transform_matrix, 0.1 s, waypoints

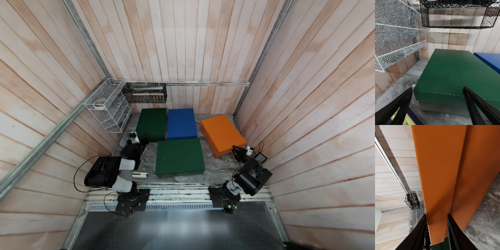R 285 -415 103, 88 39 -26, -24 -9 -97, 38. L 381 327 143, 98 17 -7, 17 -98 3, 91. Camera -118 -50 874, 64 -1 -77, -1 -100 0
right matrix: 0.400 -0.242 0.884 0.285 -0.916 -0.090 0.390 -0.415 -0.015 -0.966 -0.258 0.103; gripper: 0.038
left matrix: 0.067 0.172 0.983 0.381 0.047 -0.984 0.169 0.327 0.997 0.034 -0.074 0.143; gripper: 0.091

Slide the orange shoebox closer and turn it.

right matrix: 0.427 -0.229 0.875 0.277 -0.904 -0.099 0.416 -0.410 -0.008 -0.968 -0.250 0.101; gripper: 0.027
